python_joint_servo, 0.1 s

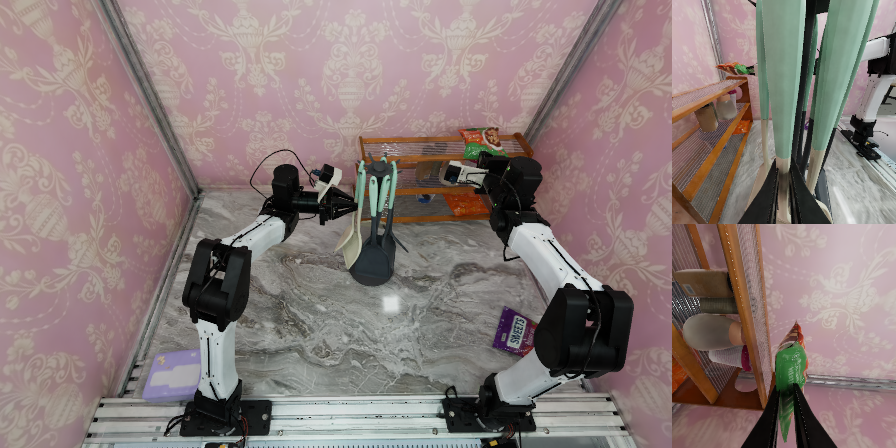R joints -3 92 75 13 -1 -90, 523 -332 340, 100 -4 -8, 8 0 100, 15. L joints -17 117 87 30 76 -1, 423 -2 271, -7 -100 -1, -100 7 3, 11. Camera -121 60 857, 63 -1 -77, -1 -100 1
right.servo_j([-0.057, 1.608, 1.304, 0.231, -0.024, -1.573])
right.gripper.move(0.015)
left.servo_j([-0.301, 2.043, 1.512, 0.520, 1.326, -0.022])
left.gripper.move(0.011)

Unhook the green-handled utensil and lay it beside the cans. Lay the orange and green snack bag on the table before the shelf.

right.gripper.move(0.005)
left.servo_j([-0.285, 2.017, 1.522, 0.492, 1.319, -0.023])
left.gripper.move(0.001)
